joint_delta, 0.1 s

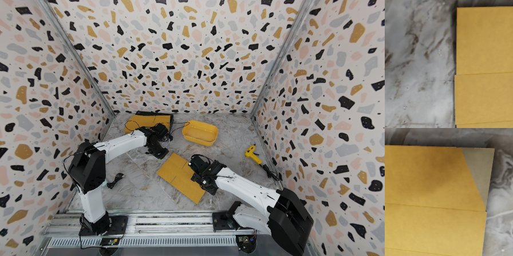R joints 44 70 41 -52 4 79, 162 -170 68, 17 4 -98, -56 -82 -13, 81. L joints -34 115 87 -55 6 1, 324 63 63, 5 -15 -99, -59 -80 9, 0. Camera -62 -91 791, 64 -3 -77, -3 -100 2

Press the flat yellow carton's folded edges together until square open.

R499499498500499499499 L501504499494502494500
